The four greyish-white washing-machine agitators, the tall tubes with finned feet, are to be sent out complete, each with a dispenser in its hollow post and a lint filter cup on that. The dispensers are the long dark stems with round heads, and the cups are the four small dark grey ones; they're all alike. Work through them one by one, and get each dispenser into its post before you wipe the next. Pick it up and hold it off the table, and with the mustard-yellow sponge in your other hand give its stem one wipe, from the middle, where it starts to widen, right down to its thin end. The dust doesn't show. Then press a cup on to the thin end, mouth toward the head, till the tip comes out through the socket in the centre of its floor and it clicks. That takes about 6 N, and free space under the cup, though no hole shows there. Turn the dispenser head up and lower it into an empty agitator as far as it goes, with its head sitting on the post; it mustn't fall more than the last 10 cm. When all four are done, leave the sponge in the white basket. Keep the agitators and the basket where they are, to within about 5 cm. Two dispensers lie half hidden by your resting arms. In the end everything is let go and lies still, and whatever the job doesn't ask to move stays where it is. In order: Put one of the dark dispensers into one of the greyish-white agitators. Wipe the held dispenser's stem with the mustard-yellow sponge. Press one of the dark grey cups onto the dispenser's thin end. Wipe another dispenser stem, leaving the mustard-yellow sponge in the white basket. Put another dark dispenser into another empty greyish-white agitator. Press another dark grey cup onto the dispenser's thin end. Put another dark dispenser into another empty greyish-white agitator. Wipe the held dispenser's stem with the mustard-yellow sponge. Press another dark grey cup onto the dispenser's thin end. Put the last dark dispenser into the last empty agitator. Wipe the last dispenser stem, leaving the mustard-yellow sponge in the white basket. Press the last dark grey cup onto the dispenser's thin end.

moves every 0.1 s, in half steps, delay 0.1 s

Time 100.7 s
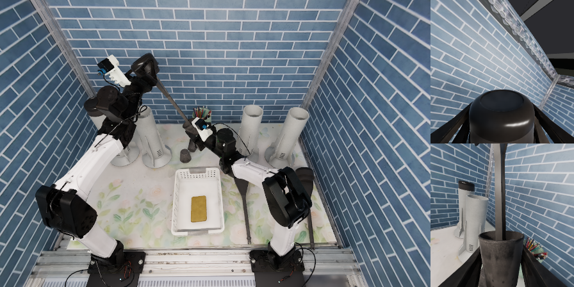C551 R478645391428500569567472569055 L441586404523457587574450455086

hold
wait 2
R498500500500500500533
R498500500500500500533
R498502500500502500528
R501508504 L499494494
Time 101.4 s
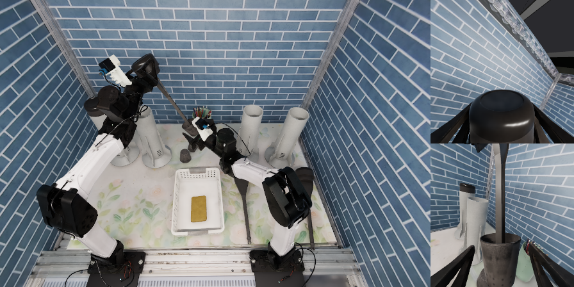C551 R478643391427497569566472569087 L441587405524458587576452456086

R501512506495504495500 L498488490
R501514504495502495500 L498488490
R501514504495502495500 L498488490
R522522488 L498488490
R544528471 L498488490
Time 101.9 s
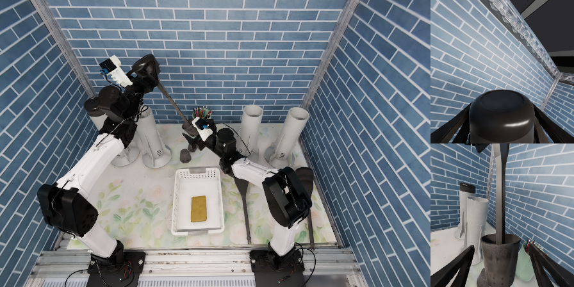C551 R478645391427499569566472570087 L441587405524458587576452456086

R579540452495504497500 L498490490
R604524439498506499500 L498488490
R619498456490516500500 L483460488505496505490
R617488475479524499500 L468432485509490510490
R612498487468530494500 L455398468516476523490
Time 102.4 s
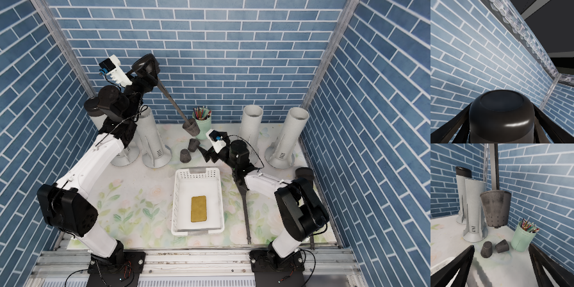C551 R497653383433509574571476566087 L441583404523456587575452455086

R615530488454534489500 L445386460521464534490
R622560484445538485500 L440394459518458541490
R627574481440542484500 L437398462515452544490
R631574472440544484505 L437420472509454545490
R632568467443544485505 L443444487503456547490
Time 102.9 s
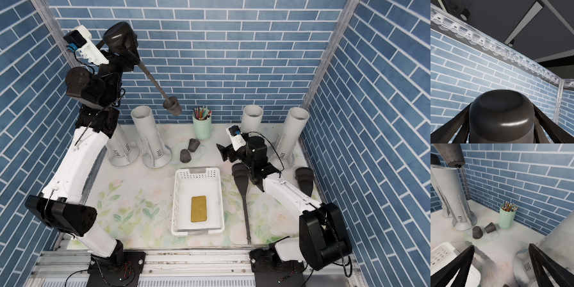C551 R520658383454534582584487552089 L429553390515440579591476465086

R637558462447544486500 L455486511495460547490
R638552460450546488500 L466516531487464547490
R640550457450546488500 L480548550483472539490
R639550453452546489500 L489564556481478533490
R642550450452546489500 L499564556482486525490
